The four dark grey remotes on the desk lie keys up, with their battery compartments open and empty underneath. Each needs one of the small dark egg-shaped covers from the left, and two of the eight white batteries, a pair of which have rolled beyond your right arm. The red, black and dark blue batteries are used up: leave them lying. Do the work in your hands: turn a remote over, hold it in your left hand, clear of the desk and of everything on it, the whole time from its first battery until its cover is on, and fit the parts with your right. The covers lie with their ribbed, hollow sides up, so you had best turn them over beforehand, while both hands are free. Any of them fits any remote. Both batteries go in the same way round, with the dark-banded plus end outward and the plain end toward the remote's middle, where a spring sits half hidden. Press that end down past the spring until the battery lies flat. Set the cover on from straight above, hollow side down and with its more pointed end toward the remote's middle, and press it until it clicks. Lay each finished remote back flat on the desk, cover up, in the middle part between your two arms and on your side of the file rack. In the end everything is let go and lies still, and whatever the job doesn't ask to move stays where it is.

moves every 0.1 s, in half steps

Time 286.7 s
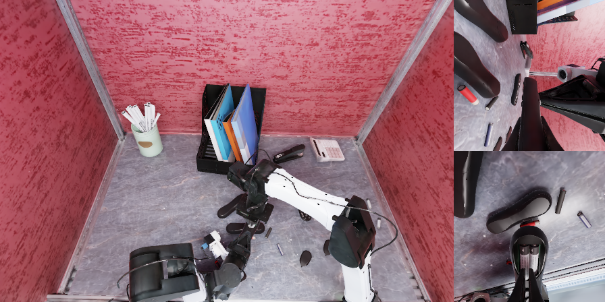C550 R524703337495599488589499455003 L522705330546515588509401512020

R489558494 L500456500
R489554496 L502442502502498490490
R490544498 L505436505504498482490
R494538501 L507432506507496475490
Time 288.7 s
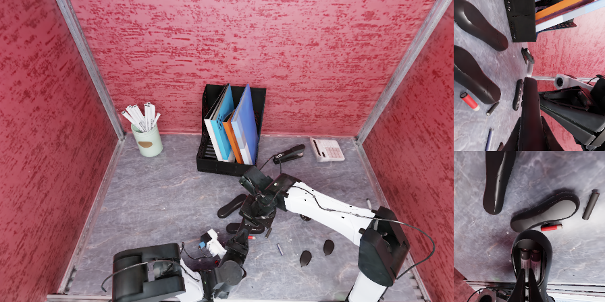C550 R521702338471596504584528454003 L519702331541516590510401513020

R519514488486498487500 L521510490500510490490
R517518485486498487500 L521516490499510494490
R517524485486498487500 L519520488498512500490
R516530483486498489500 L517524487497514503490
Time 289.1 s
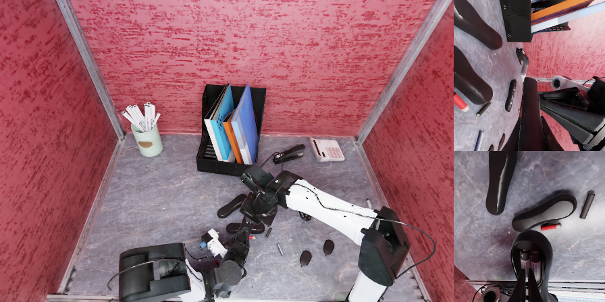C550 R521700339471596504584527453003 L520701332541512591504401511020

R516532483488498489500 L515526485497514505490
R514532483488496489500 L515528485497514505490
R514532483486496489500 L515528485497514505490
R514532483488496489500 L513526486497512505490
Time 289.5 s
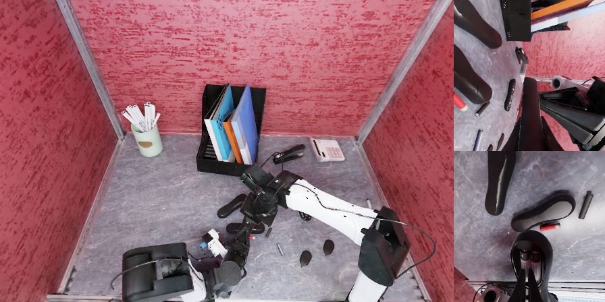C550 R522700339472596504584526453002 L520701331541511590503401511020

R512532484488496489500 L511524488496512507490
R510530484488496491500 L506524489496510509490
R509530486490496492500 L504522493496508509490
R505528487489496494500 L499520494498506510490
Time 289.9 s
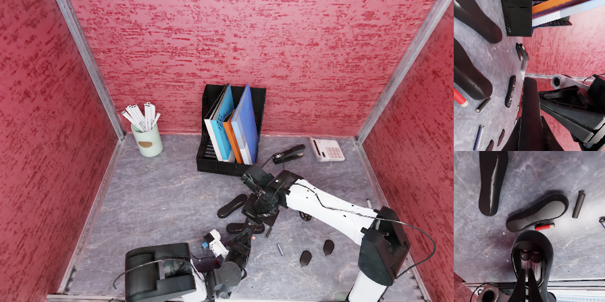C550 R524701338475597503585523452002 L522701331544511589503401511020

R503528488491496494500 L499520494498504510490
R500524490491496496500 L497518495498502508490
R500524492491496496500 L495516497498502508490
R498520491493496496500 L494512499499500506490
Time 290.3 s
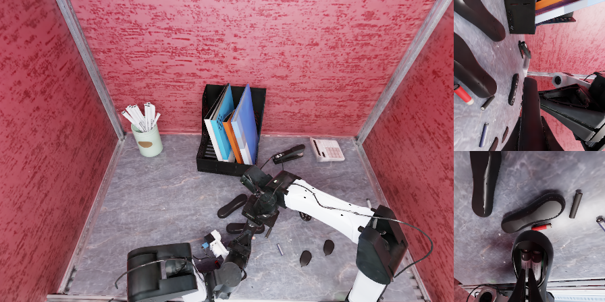C550 R524702338476597501585521452002 L522703330546513588505401512020

R499512494494496499500 L494506499
R499506496 L496500501
R498506498 L495498503
R498506498 L495498503
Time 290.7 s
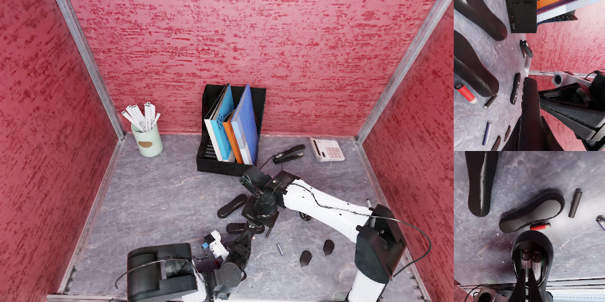C550 R524703337477597499585520452002 L522704330546514588506401512020

R498506498 L495498503
R498504500 L495498503
L495496503
L497496503
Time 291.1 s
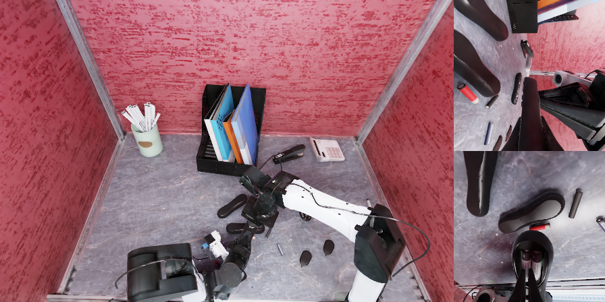C550 R524704337477597499586519452002 L522704330546514587507401512020

L498496502
L498496502
R500490500 L498498502
R502482502 L498500502
R503454505494498489500
R503426507490498479500
R503428505486496470500 L500506500
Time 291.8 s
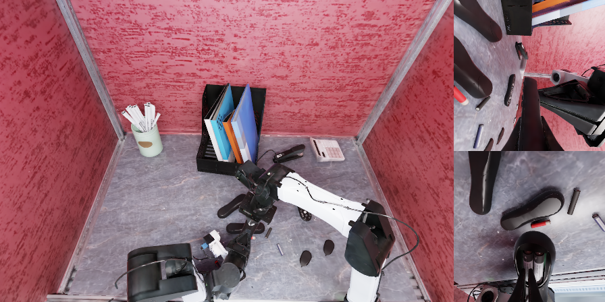C550 R523700338481598495587514453002 L522701330545510589501401510020

R513438499485496466500 L500520498497502512490
R569448474492502472500 L498536498494504517490
R624452447497506477500 L494542499493502521490
R662474432503512484507 L492542500493500521490
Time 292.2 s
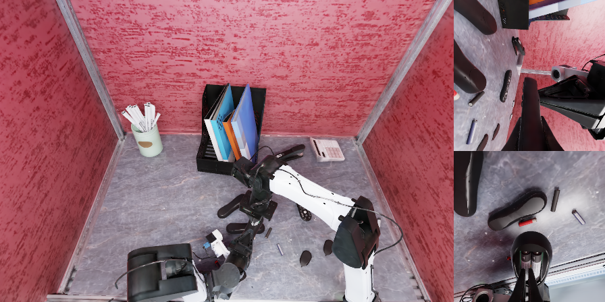C550 R529698335495599487588498453004 L524700329549508587499400510020

R664484441512516492507 L487536503496498518490
R652516457516518493518 L480532508496492518490
R624540475521516498515 L482528506497494514490
R605560488524514501521 L487526503497496512490
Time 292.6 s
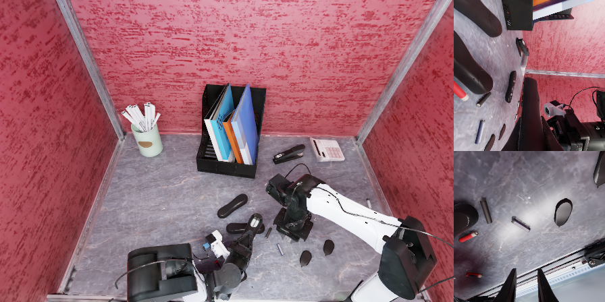C550 R555705323501599485583491444026 L523702329547511588503401511020

R598570492528512504514 L492516500498498508490
R575560504529510506521 L496510501
R556552514529508506515 L498504500
R531532527527506506508
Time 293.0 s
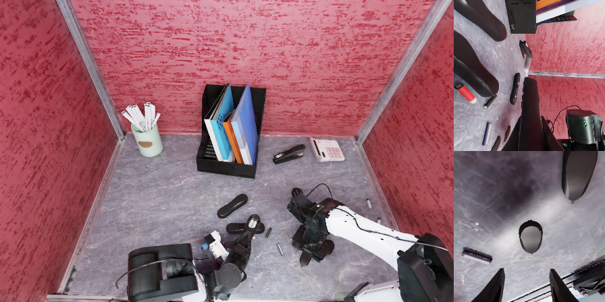C550 R570719317502599489579492439050 L522704329546513588506401512020

R522522529525504505500
R512504531523502505500
R508494528522502505500
R502484527518502504500
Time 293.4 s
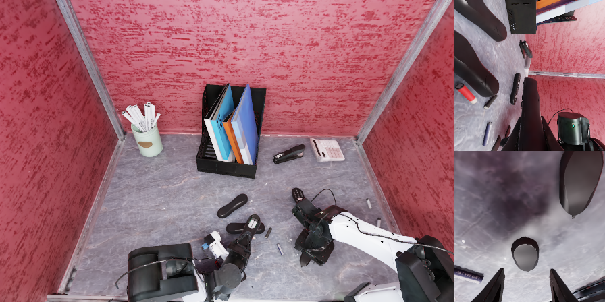C550 R572724318501600493578495438050 L522704329546513588506401512020

R501480525516502503500
R502478521514502503500
R502478519514502501500
R503478517512502501500
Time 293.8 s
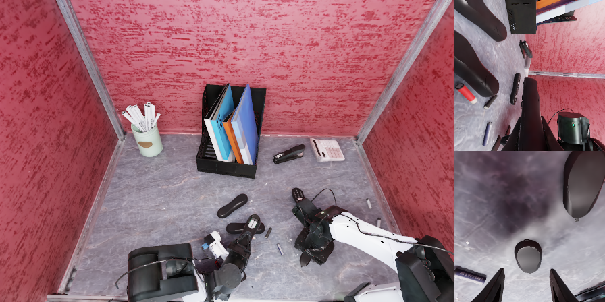C550 R572724319500600495578497438050 L522704329546513588506401512020

R503478515512502501500
R503482513510502502500
R502486511506502501500
R501492506
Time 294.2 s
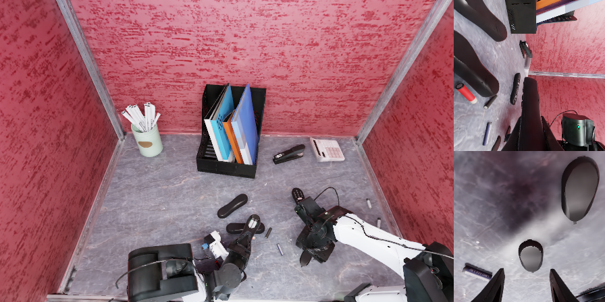C550 R573722321499600499578500437050 L522704329546513588506401512020

R500496502
R498496502
R498496502
R497496503
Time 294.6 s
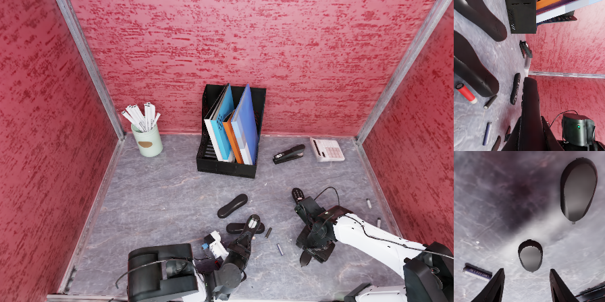C550 R573722321500600499578500437050 L522704329546513588506401512020

hold
hold
hold
hold
R504526493500490500500
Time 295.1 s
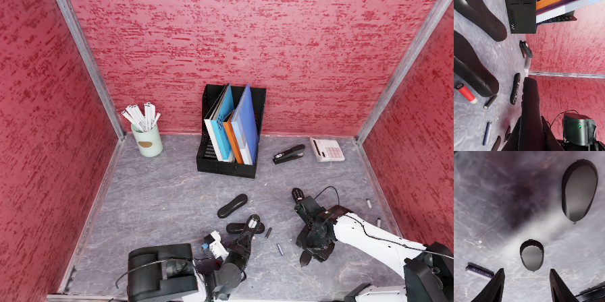C550 R572722321499600500578500437050 L522704329546513588506401512020

R507550487500480500500
R507556485500482500500
R504550491498488500500
R498532502502492500500
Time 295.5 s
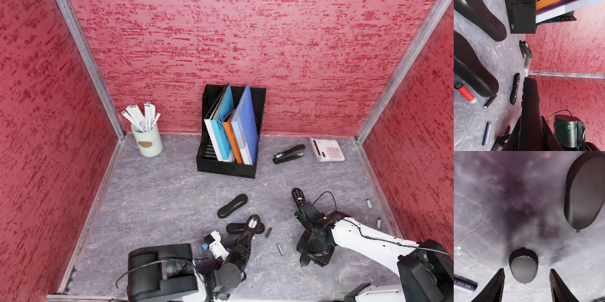C550 R574728319500600499582499443050 L522704329546513588506401512020

R495522505
R498518498502498500491
R501516494500498500491
R504516493498498500495
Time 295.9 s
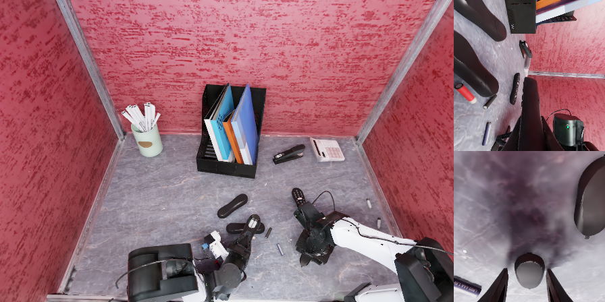C550 R573728320499600500582501443042 L522704329546513588506401512020

R504514493
R504514493
R504512493
R501506494498500500460
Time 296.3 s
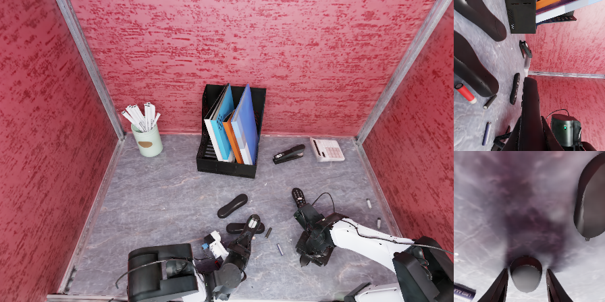C550 R574730319500600500583500444038 L522704329546513588506401512020

R500502498500500500460
R498500500500500500467
R500500500500500500467
R500500500500500500467
R500490498
R500478498
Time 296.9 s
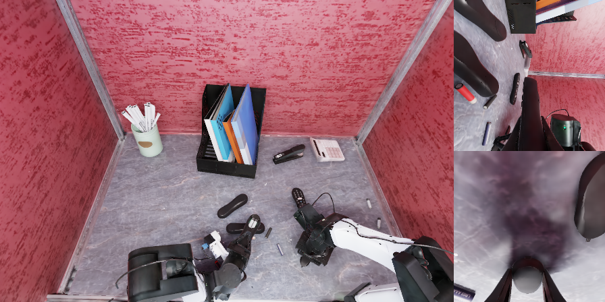C550 R574730319500600500583500444033 L522704329546513588506401512020

R500460498
R500444500
R470406518497498503490
R443382529493496505490
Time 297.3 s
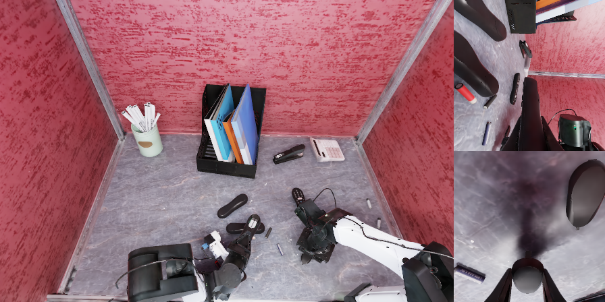C550 R572721322499600500583501445033 L522704329546513588506401512020

R417370535487492505490
R408378527480492506490
R406394517475496503490
R405400514473496502490
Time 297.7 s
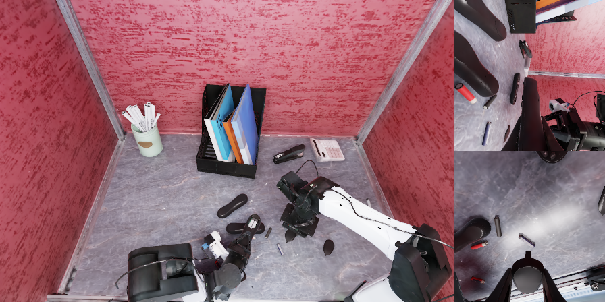C550 R555702332495600497587503450033 L522704329546513588506401512020

R396412519473496502490
R393420522472496504490
R386458525472496504490
R382488526472496504490
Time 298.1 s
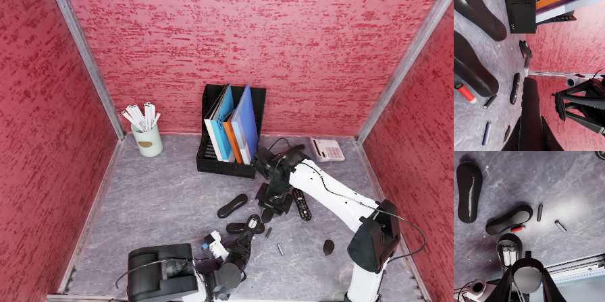C550 R534692342491599490589503455033 L522704329546513588506401512020

R423512506477500501490
R466518489482502498490
R501508476486504497490
R504502480492504498490
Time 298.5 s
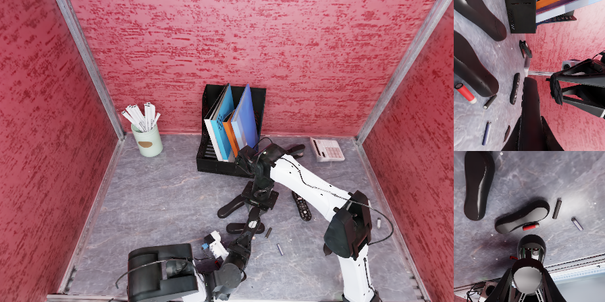C550 R527696344492598484590500456033 L522704329546513588506401512020

R503500484494504501490
R501498486496504501490
R498492491497504503490
R495488493
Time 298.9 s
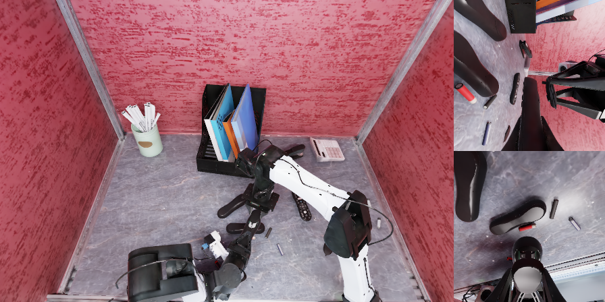C550 R528697343494598482590498456033 L522704329546513588506401512020

R495486493
R495486493
R497486493
R499488496
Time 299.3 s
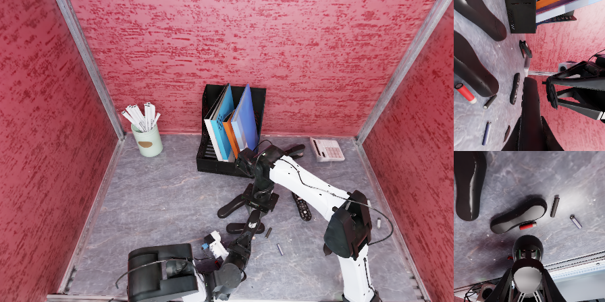C550 R527697342492598481589498455033 L522704329546513588506401512020

R499488496
R501490496
R500494498
hold
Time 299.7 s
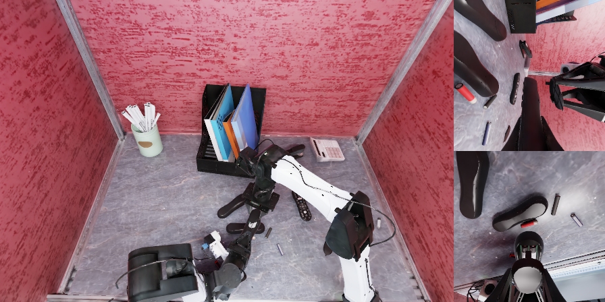C550 R527696342491598482589500454033 L522704329546513588506401512020

hold
hold
R500508498498498500504
R499514496
R497520495498496500500
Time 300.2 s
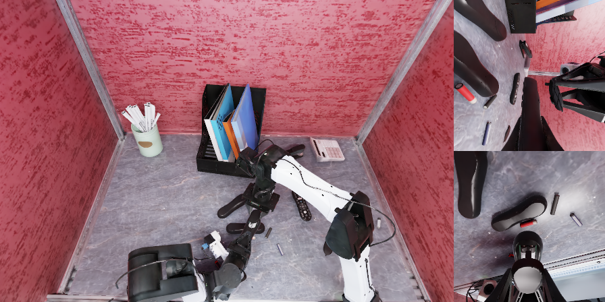C550 R528696342492598481589499454033 L522704329546513588506401512020

R497524495498496502500
R494518499
R493518503
R491516504
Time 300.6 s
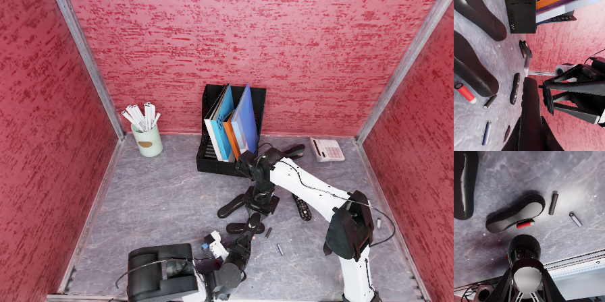C550 R528699341492597479589497454033 L522704329546513588506401512020

R491514502
R493510503
R493506503
R495504503
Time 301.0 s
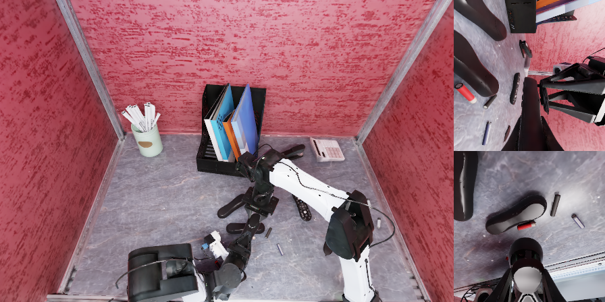C550 R527700341492597479589498454033 L522704329546513588506401512020

R495502503
R496502501
R496502501
hold
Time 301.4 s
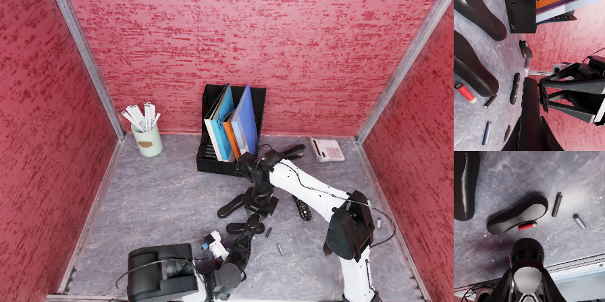C550 R527701341491598480589499455033 L522704329546513588506401512020

hold
hold
hold
hold
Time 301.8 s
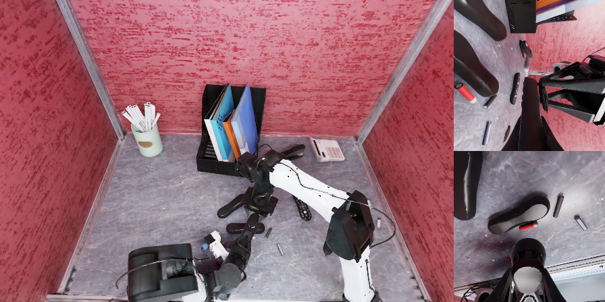C550 R527701341491598480590500455033 L522704329546513588506401512020

hold
R502502502
R501502506
R501504506
R501506506
R501508506
R499510504
R501512504
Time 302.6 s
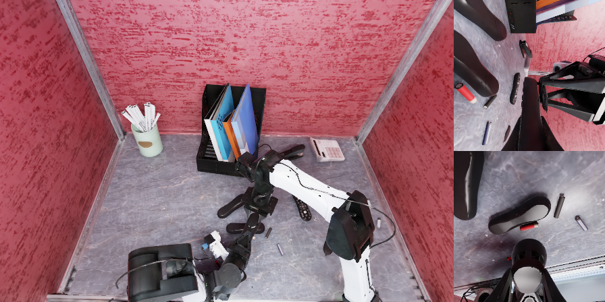C550 R527701341491598481590500456033 L522704329546513588506401512020

R501510504
R501508504498500498514
R501508504
R501506504
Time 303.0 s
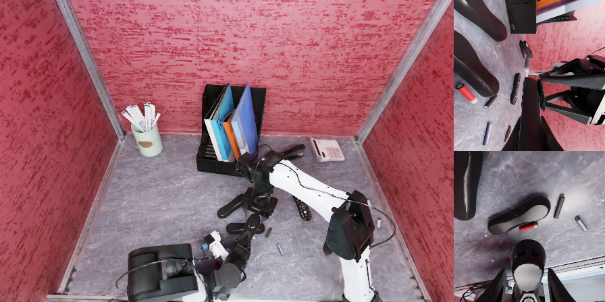C550 R527701341491598480590500456046 L522704329546513588506401512020

R501506504498502498491
R501506504498500498494
R499506504498500498494
R500506502
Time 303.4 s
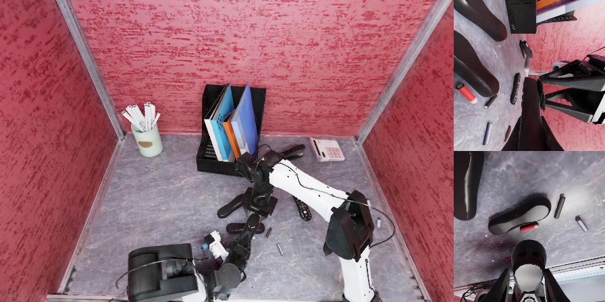C550 R527701341491598481590500456039 L522704329546513588506401512020

R500506500
R502504498
hold
hold
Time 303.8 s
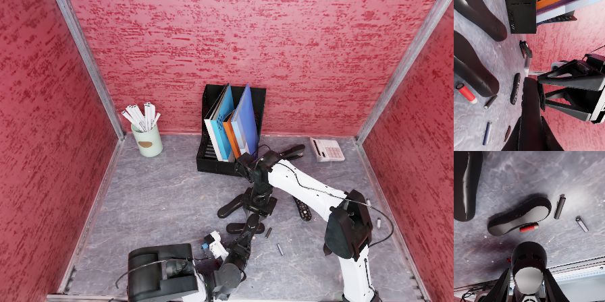C550 R526702341491598480590499456037 L522704329546513588506401512020

R500500500500500500540
R500500500500500500540
R500500500500500500526
R500500500500500500505
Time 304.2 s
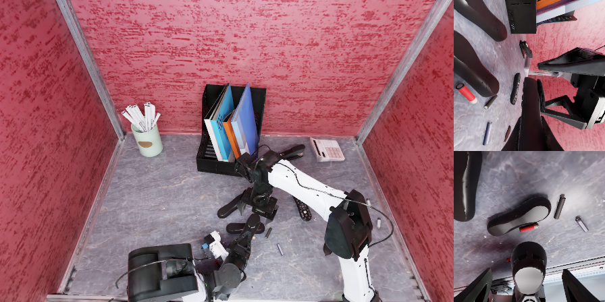C550 R526702341491598480590499456080 L522704329546513588506401512020

hold
hold
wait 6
R500504498500500492500 L502500500518504532490
R501506496497500485500 L502500500533510566490
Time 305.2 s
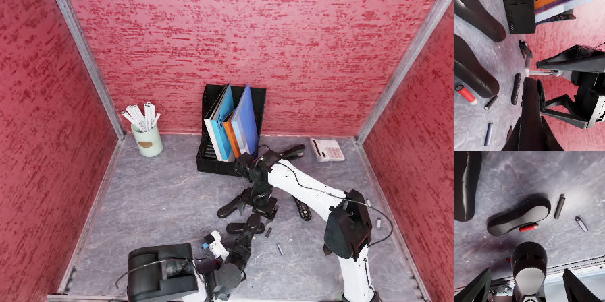C550 R526702341492598479590498457081 L522704329546513588513401508020

R503510495497500477500 L500500500551514599490
R509514488496500471500 L500502500561516617490
R516514483497500467500 L500502500565516626490
R520514482497502465500 L500502500565518626490
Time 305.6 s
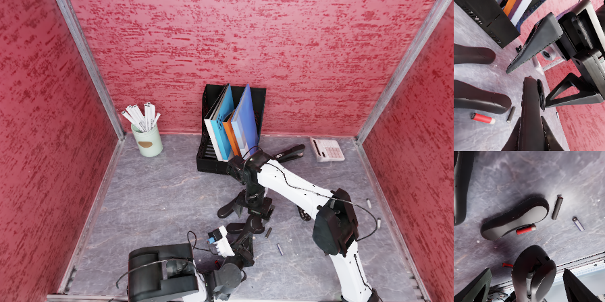C550 R525704340503597477590488459081 L522704329546513588560423480020

R521508486498502471500 L500500500551514599490
R523506489499502475500 L500500500545512587490
R525504487497502475500 L500500500542510583490
R523502489498502479460 L500500500532508560490
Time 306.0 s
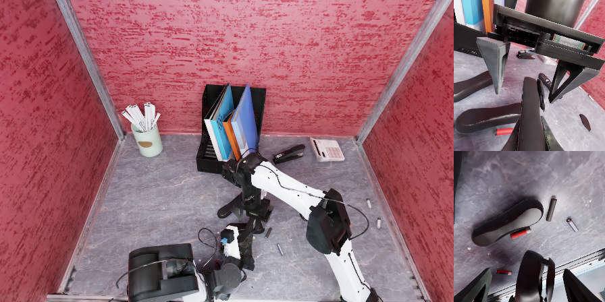C550 R526706340511597477589481459072 L522704329546513588584461462020

R521500488498502481460 L498500500520506539490
R524496485496502483460 L498502500510502521490
R519494486497504487460 L500500498504502509490
R513496488498504489467
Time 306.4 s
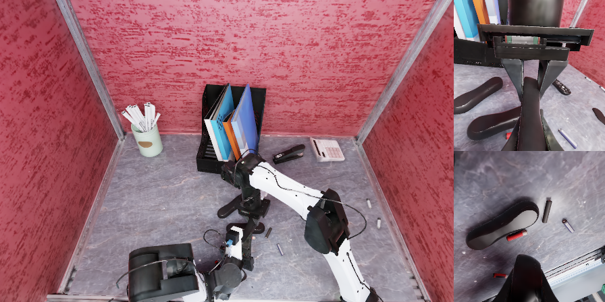C550 R527706340514596477589477460023 L522704330545513588588473460020

R513496488498504491478
R513496488498502491478
R513496488498502491478
R513496488498502491490
R513496488496502491490
